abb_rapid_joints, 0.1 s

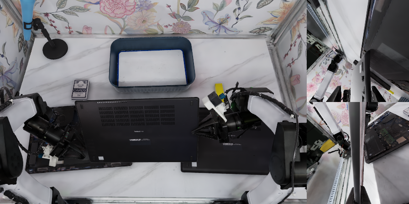R joints 2 105 62 -87 -75 -93, 232 -135 171, -18 96 -20, 80 3 -60, 5. L joints 12 105 57 -85 41 -81, 180 234 91, -35 -75 -56, 80 7 -59, 39. Camera 1 -5 862, 43 0 -90, 1 -100 0
T_ROB_R: MoveAbsJ [1.5,104.8,62.2,-87.2,-75.5,-92.7], vmax, fine, tool0;
T_ROB_R: g_MoveTo 5.4;
T_ROB_L: MoveAbsJ [12.3,104.8,56.8,-84.9,40.8,-81.5], vmax, fine, tool0;
T_ROB_L: g_MoveTo 39.0;

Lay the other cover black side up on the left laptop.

T_ROB_R: MoveAbsJ [1.5,104.8,62.2,-87.4,-75.5,-92.7], vmax, fine, tool0;
T_ROB_R: g_MoveTo 0.0;
T_ROB_L: MoveAbsJ [15.7,104.0,57.6,-87.1,38.8,-74.5], vmax, fine, tool0;
T_ROB_L: g_MoveTo 39.6;
